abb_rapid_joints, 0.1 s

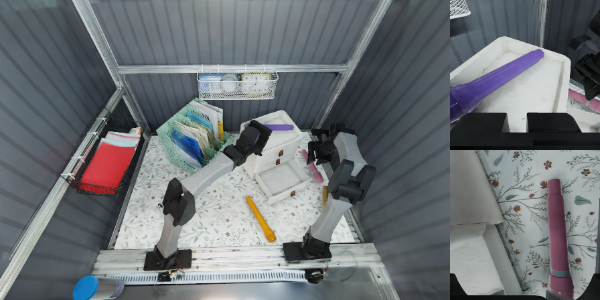R joints -23 117 105 -66 -15 -19, 382 -434 117, 28 17 -94, -1 -98 -18, 53. L joints -48 119 111 -12 0 1, 414 -147 254, 64 -69 -34, -74 -68 -1, 0. Camera -107 54 899, 62 -3 -79, -6 -100 -1
T_ROB_R: MoveAbsJ [-23.2,117.4,105.0,-65.9,-15.5,-19.5], vmax, fine, tool0;
T_ROB_R: g_MoveTo 52.6;
T_ROB_L: MoveAbsJ [-47.6,118.9,111.1,-12.3,-0.5,0.7], vmax, fine, tool0;
T_ROB_L: g_MoveTo 0.0;

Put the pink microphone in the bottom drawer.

T_ROB_R: MoveAbsJ [-19.4,133.4,128.0,-70.1,-3.0,-19.7], vmax, fine, tool0;
T_ROB_R: g_MoveTo 53.1;
T_ROB_L: MoveAbsJ [-47.5,119.8,109.0,-13.3,-0.6,0.1], vmax, fine, tool0;
